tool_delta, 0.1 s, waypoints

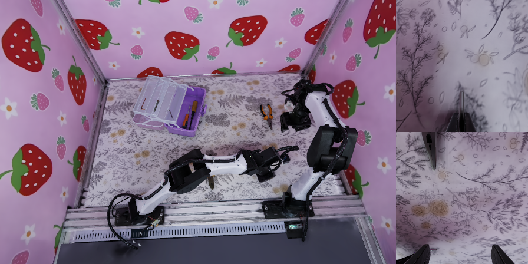R 381 855 494, 0 100 -2, 100 0 4, 60. L 292 957 340, 56 81 15, 24 0 -97, 5. Camera 971, -2 87 49, 100 3 0

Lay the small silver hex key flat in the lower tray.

R499500500500500500501 L496500500499497500495
